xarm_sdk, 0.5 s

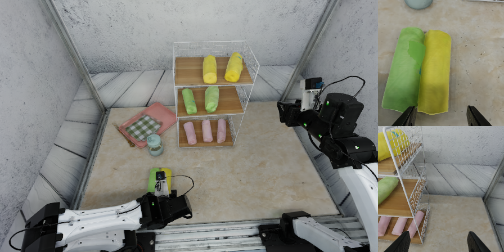R 319 -285 405, 95 6 -29, 6 -100 0, 63. L 157 162 88, 69 0 -73, 3 -100 3, 54. Camera -117 77 830, 64 -3 -76, -6 -100 0
right.set_servo_cartesian([319.0, -284.6, 405.1, 180.0, -72.9, 3.6])
right.set_gripper_position(577)
left.set_servo_cartesian([156.6, 162.3, 87.9, 177.5, -43.2, 3.3])
left.set_gripper_position(494)

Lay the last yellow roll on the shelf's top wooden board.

right.set_servo_cartesian([309.9, -284.9, 417.4, 179.6, -74.3, 4.2])
right.set_gripper_position(571)
left.set_servo_cartesian([156.5, 169.5, 86.5, 180.4, -43.8, 1.8])
left.set_gripper_position(492)
